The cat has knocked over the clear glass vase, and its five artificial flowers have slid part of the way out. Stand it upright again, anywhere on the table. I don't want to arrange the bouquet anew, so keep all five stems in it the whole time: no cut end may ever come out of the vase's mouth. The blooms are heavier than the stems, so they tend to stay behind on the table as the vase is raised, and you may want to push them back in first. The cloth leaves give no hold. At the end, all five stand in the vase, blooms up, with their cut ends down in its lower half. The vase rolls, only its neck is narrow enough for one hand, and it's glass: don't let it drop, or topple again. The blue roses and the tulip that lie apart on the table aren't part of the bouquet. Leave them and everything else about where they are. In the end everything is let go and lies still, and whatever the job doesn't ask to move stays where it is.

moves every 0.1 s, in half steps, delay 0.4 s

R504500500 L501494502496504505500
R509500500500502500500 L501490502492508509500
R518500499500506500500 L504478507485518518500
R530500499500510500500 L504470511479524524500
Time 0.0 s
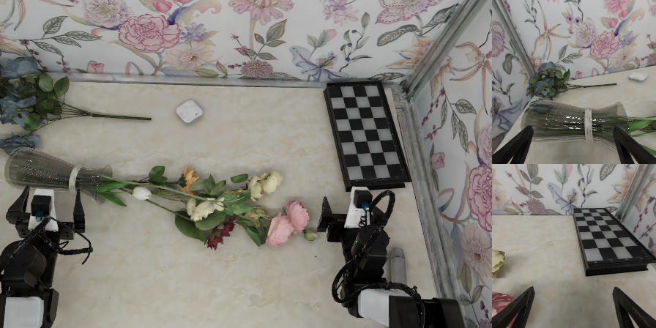C563 R577730342502532595600498498095 L417716338495506600598521503094

R540500498500512500500 L510476517466534533500
R548500496500514500500 L518492515451542539500
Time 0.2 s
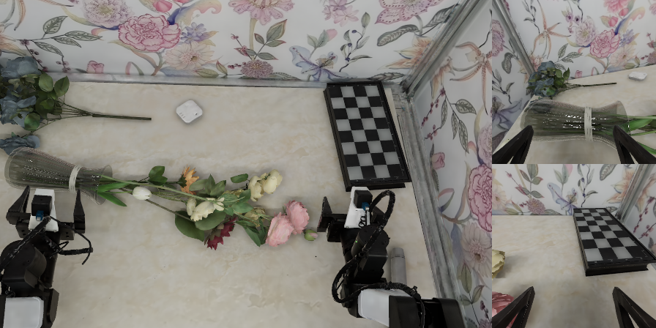C563 R577730342503532595600498498095 L417716338496508600598522502094

R554500494500516500500 L522510515441548545500
R556500493500518500500 L526522508436550546500
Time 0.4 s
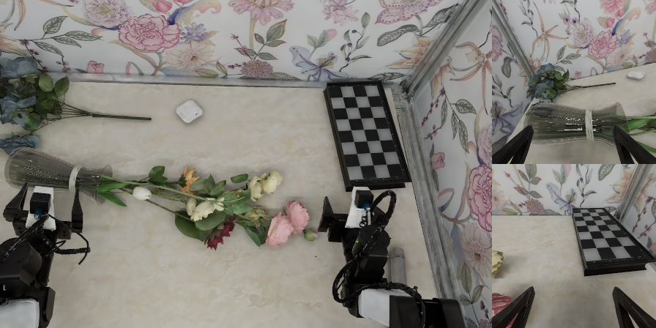C563 R578730342504532595600498496095 L416711339499508600596527499094

R558500492500518500500 L528534505435552547500
R560500489500518500500 L528538500436552546500
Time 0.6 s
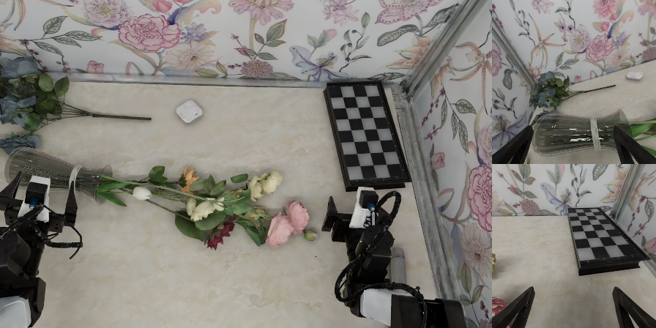C563 R582730342508532594600498492095 L416705341505513599593536491094

R562500488500518500500 L523544500436552546500
R559500487500518500500 L521544497436550546500
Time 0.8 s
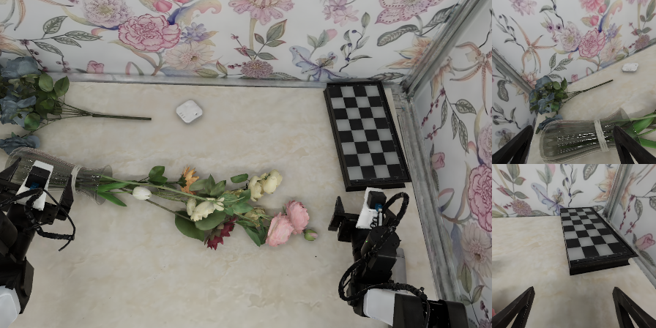C563 R587730341513532594599498487095 L417701345513525596586545477094

R552500486500516500500 L520544495438550545500
R549500486500516500500 L523542492441552545500
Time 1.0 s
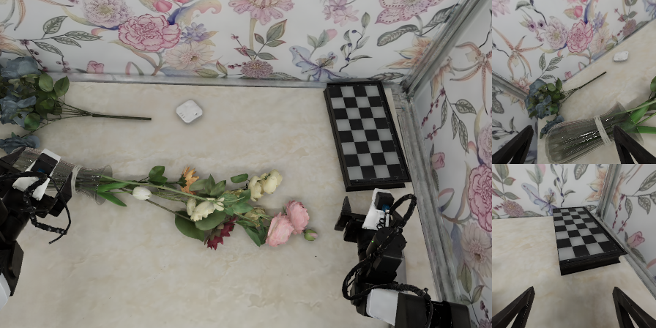C563 R592730341518532593598498482095 L419700347519538590577551462094

R543500487500514500500 L522550490441550545500
R537500488500512500500 L518554487442550547500
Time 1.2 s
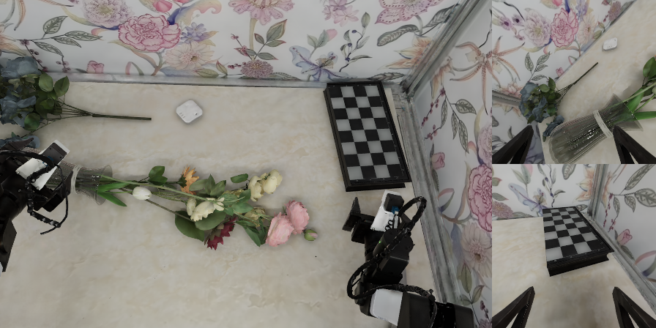C563 R597730339523532592597498476095 L419701350523553582565554447094

R527500491500508500500 L513558483442548547500
R519500494500506500500 L510562481442548547500
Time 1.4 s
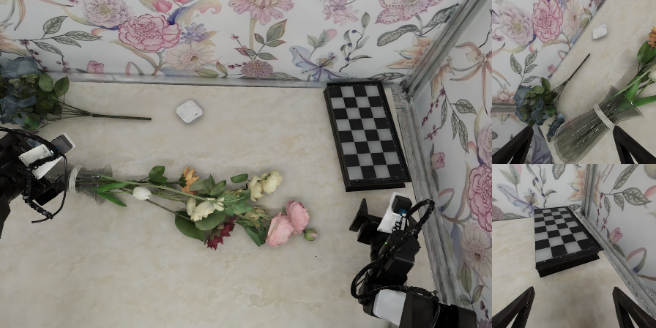C563 R601730338527532591596498472095 L420701352525565572553554434094

R511500496 L505566476442548547500
R506500499 L502572476442548547500
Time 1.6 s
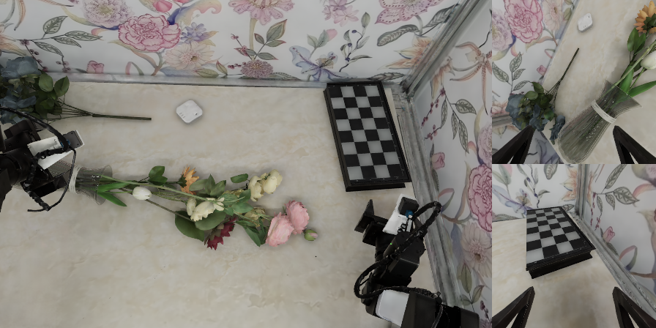C563 R604730337530532590595498469095 L421703355524575561538551423094

R503500498 L499572470447542544500
L497568467451538539500
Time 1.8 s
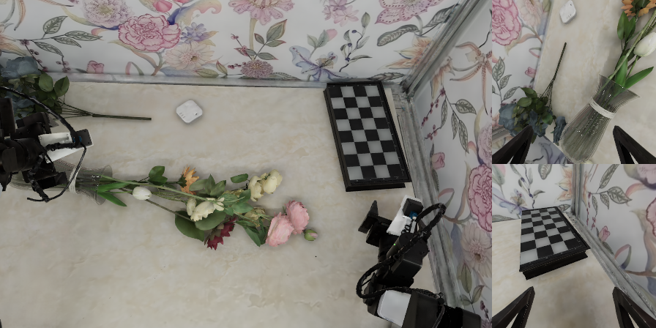C563 R606730337532532589594498467095 L422706356522582552527546416094

L494554465458530531500
L492540470466524524500
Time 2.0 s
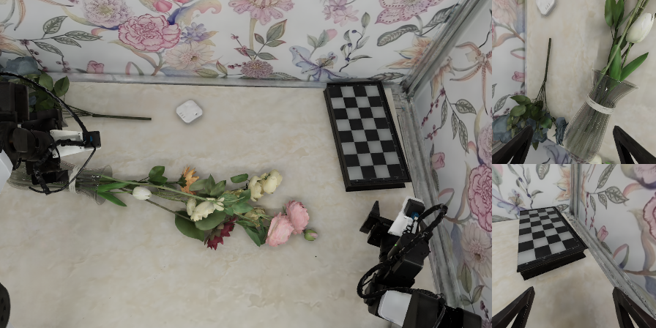C563 R606730337532532589594498467095 L423711358516591537508536407094

L493526472475516517500
L496518472482510508500
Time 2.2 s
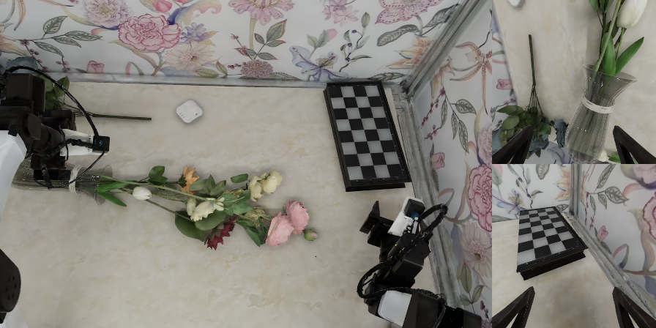C563 R606730337532532589594498467095 L424716358509596526495527404094

L499510475486506503500
L501510481488504502500
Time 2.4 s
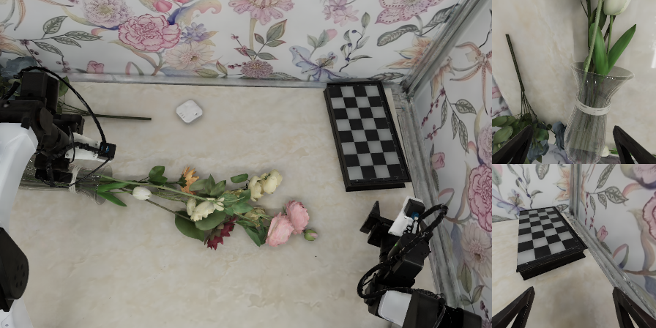C563 R607730337533532589594498466095 L423719358504598520488520403094

L502510480489502501500
L503510482488502500500
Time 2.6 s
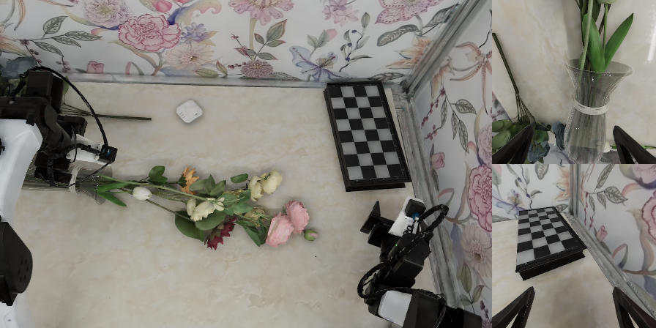C563 R607730337533532589594498466095 L423720357501599517485517403094

L503508485490502499500
L503508489493502500500
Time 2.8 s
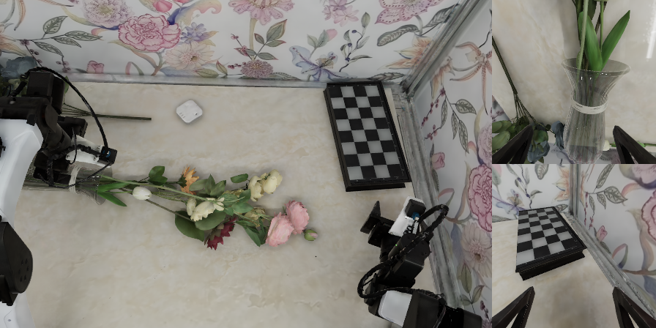C563 R607730337533532589594498466095 L422720357500599517484517403094

L503506494
hold
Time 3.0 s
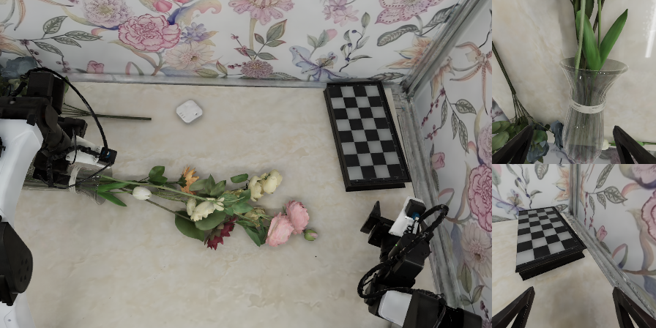C563 R607730337533532589594498466095 L422720356500599515484515403094

hold
hold
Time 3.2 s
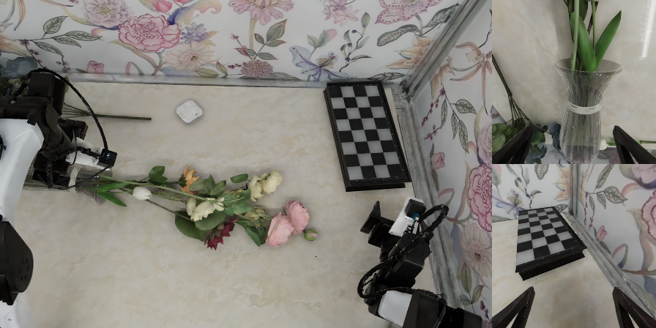C563 R607730337533532589594498466095 L422721355500599513483512402094

hold
L502512496493500500500
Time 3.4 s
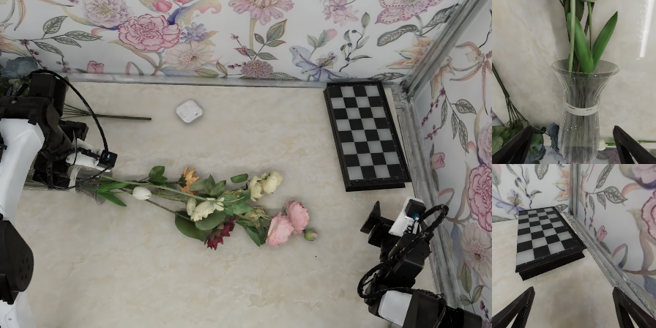C563 R607730337533532589594498466095 L423721354500599512483512402094

L505524493488500500500
L506552490479502500500
L506574487475502501500
L504580491481500499500
L503578494490500499500
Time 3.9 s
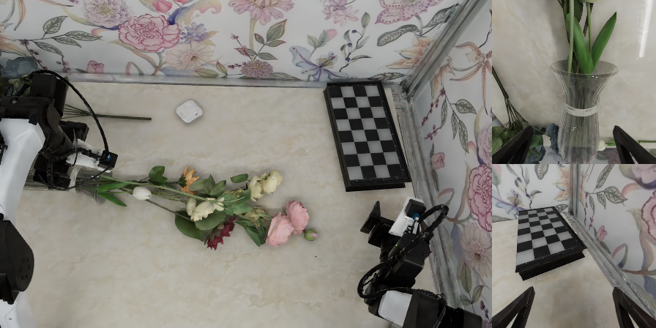C563 R607730337533532589594498466095 L423722354500600510483510402094

L501566497
L502558503
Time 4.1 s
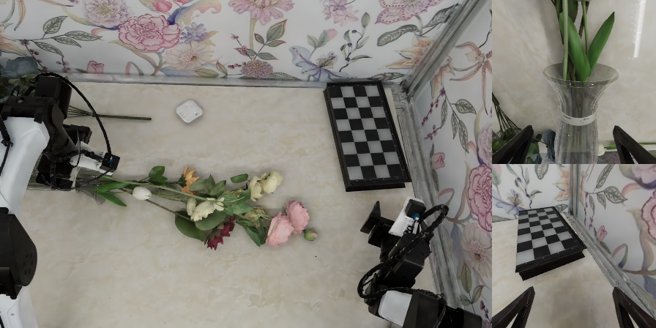C563 R607730336533532589594498466095 L423728353500600503482503402094

L501546511
L501540511
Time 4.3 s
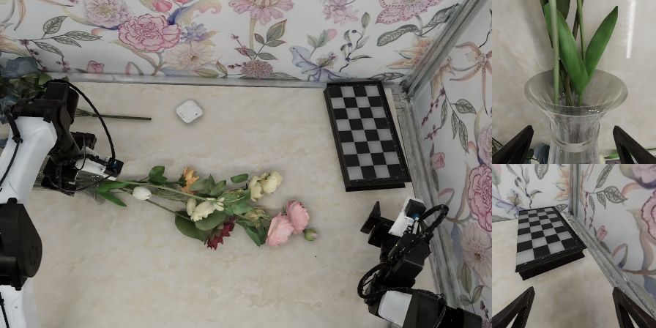C563 R607730336533532589594498466095 L424735352500600498482498402094

L502528508
L500518504
